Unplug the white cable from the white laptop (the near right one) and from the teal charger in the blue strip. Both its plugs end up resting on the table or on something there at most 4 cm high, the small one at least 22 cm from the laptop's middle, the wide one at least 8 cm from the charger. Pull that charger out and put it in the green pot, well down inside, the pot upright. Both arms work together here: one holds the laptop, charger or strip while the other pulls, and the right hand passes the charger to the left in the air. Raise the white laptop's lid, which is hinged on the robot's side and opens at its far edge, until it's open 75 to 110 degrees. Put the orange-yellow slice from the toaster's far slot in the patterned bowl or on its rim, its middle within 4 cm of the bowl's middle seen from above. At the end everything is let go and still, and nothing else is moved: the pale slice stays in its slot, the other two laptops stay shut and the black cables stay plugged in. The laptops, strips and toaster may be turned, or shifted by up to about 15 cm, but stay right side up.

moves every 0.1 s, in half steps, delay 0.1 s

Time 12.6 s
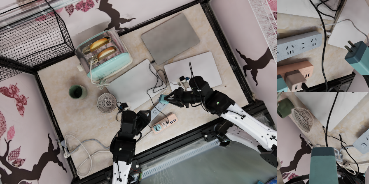C586 R534696255419558492556573461026 L512693238553573543547432556033

R458404523543478578490 L506418532559524453508
R462402520543478578490 L505416530561524453512
R464402518541478578490 L503412528561524453508
R468408518541480576490 L501406526561522453512
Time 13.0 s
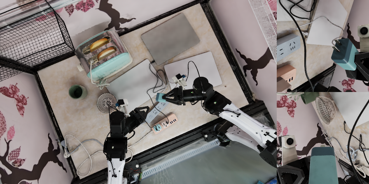C586 R530693257407535490536589472026 L510691243569552551533415541048

R472410515541480574490 L499408526561522455508
R477406513543480574490 L497420527552528462508
R481404508542482572490 L497430525545532469500
R488406503541486562490 L498434516538532478500
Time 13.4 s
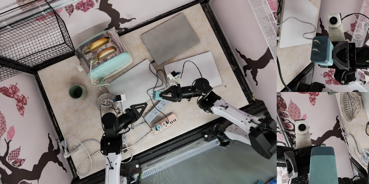C586 R526691259402511486514597480026 L509686248580527554516404523060

R498414498536490548490 L499438510533530486500
R504420496532494537490 L501438506529530493500
R506434495527496527490 L499442508528528495500
R506450499520498520490 L497452506524528497500
